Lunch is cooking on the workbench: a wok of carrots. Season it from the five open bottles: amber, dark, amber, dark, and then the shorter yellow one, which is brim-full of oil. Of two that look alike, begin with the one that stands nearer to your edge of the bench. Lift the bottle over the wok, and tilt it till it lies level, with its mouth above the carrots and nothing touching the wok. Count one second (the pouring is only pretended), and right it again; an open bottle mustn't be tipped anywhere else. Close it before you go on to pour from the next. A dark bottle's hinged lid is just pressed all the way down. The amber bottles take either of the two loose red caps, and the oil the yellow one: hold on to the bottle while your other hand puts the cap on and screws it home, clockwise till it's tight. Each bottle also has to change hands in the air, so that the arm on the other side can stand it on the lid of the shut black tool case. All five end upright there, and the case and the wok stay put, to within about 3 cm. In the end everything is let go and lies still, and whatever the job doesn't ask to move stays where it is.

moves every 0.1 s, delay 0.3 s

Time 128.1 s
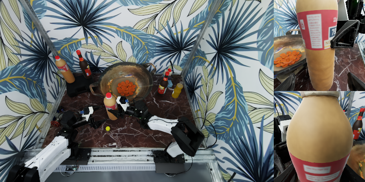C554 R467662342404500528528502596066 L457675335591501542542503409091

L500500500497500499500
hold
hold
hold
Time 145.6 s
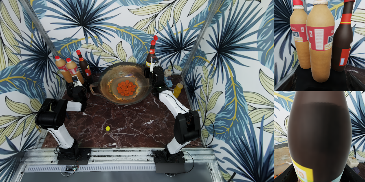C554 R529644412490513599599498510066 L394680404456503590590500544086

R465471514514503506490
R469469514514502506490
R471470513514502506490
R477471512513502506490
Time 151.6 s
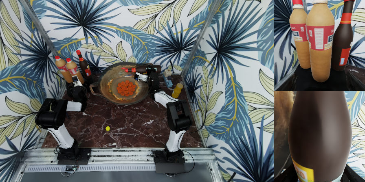C554 R530662421492509599501400510066 L394680405456503590590500544086

R504484492506498500490
R504484492506498501490
R504483492506499502490
R503480494507499502490
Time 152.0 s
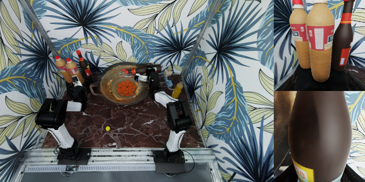C554 R530662421491509599493401509066 L394680405456503590590500544086

R501478497508500502490
R500481499507500502490
R499487500506500502490
R499491501505500502490
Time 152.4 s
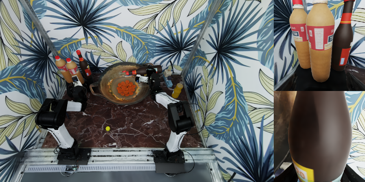C554 R531662419490510599492401509066 L394680405456503590590500544086

R499491501505500502490
R499491501505500502490
R499491501505500502490
R499491501505500502490
R499492501504500510490
R499492501503501518490
R498489501502501525490
R497486501502501528490
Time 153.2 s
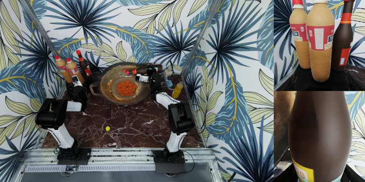C554 R531661419490509599493401508066 L394680405456503590590500544086

R496482501502502530490
R493478501502502531490
R489474501502501531490
R486470500502502532490
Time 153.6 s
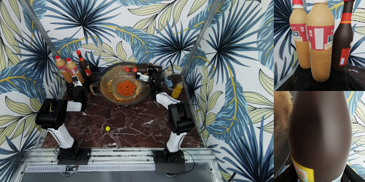C554 R531661419490509599513401510066 L394680405456503590590500544086

R484466501502502532490
R484462501503503533490
R483461501503503533490 L500497496497507499494
R483462500503504532490 L499495492494514498494
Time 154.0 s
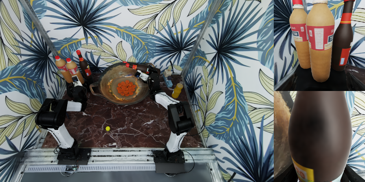C554 R528661418489511599539409514066 L394680405456503590590500544086

R482465500503504532490 L499489485491520497487
R481467499502504532490 L499483479491524496490
R479469500502504532490 L509482475491527496485
R479472500501504532490 L517488472489529496489
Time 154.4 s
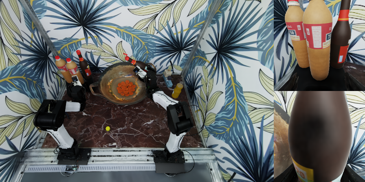C554 R521656418488510599563424515066 L393680404462507592592502538079

R478474501501504532490 L528494470488530496484
R477479502500504532490 L534495469487530497489
R476484503500504532490 L539496469488530498484
R474490504499504531490 L540495469488530499489
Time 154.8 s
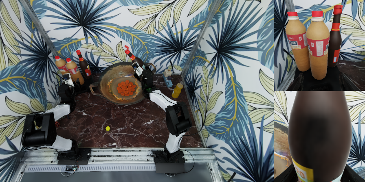C554 R514651416487508599582445515066 L392669398483511598598500517060

R471495501498502530490 L540490471490530499484
R469499498497500529490 L540485471492529500490
R471500486496496523490 L538486473494527500485
R474498476497493518490 L534489474494524501489
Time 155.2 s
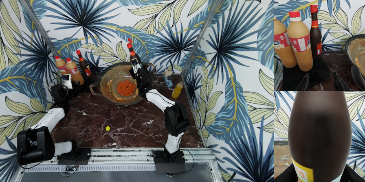C554 R506645415487504599595471514066 L402666389510521597599497490039

R478497468498491513490 L530491477495522501494
R484495458499489509490 L527491478496520501491
R486486454501488507490 L526489478497519501492
R487479452503487506490 L525488478498519501495
